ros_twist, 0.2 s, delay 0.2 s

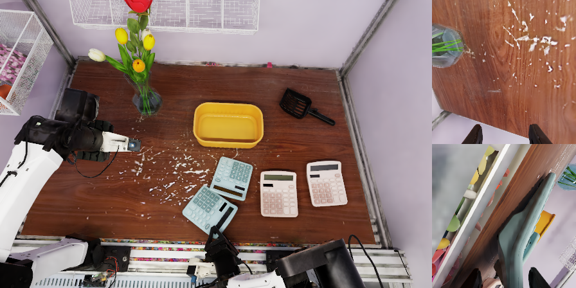R 74 -57 31, 85 20 -48, 33 51 79, 45. L 293 263 190, 39 0 -92, -91 10 -39, 44. Camera -19 -35 840, 44 -1 -90, 2 -100 2

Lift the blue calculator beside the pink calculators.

right_twist: {linear: {x: 0.000, y: 0.000, z: 0.000}, angular: {x: 0.00, y: 0.00, z: 0.00}}
right_gripper: {position: 0.046}
left_twist: {linear: {x: 0.000, y: 0.000, z: 0.000}, angular: {x: 0.00, y: 0.00, z: 0.00}}
left_gripper: {position: 0.046}
